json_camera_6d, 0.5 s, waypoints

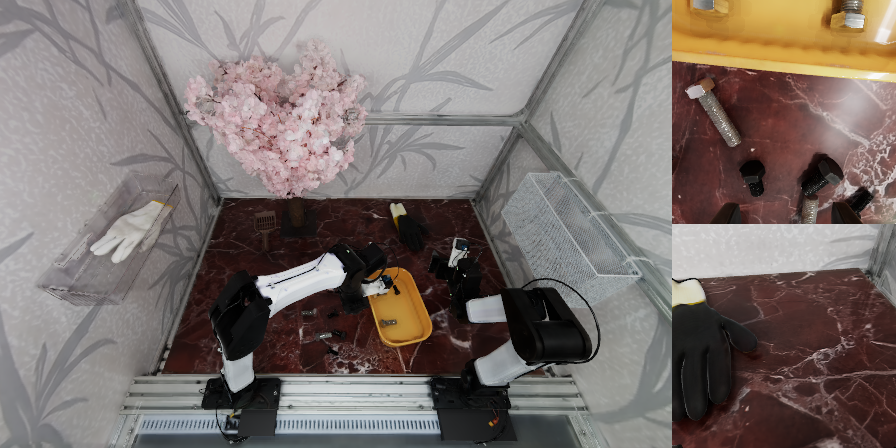R 380 108 922, 16 -50 85, 99 12 -12, 92. L 51 232 794, 12 61 78, 29 73 -61, 41. Camera 880, 1 -63 -77
{"right": {"position": [0.380, 0.108, 0.922], "rotation": [0.043, -0.856, -0.515, 0.986, 0.120, -0.117], "gripper": 0.092}, "left": {"position": [0.051, 0.232, 0.794], "rotation": [0.950, -0.299, 0.093, 0.291, 0.734, -0.614], "gripper": 0.041}}

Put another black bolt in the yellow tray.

{"right": {"position": [0.380, 0.108, 0.922], "rotation": [0.043, -0.856, -0.515, 0.986, 0.120, -0.117], "gripper": 0.092}, "left": {"position": [-0.010, 0.242, 0.815], "rotation": [0.940, -0.328, 0.092, 0.314, 0.729, -0.609], "gripper": 0.043}}
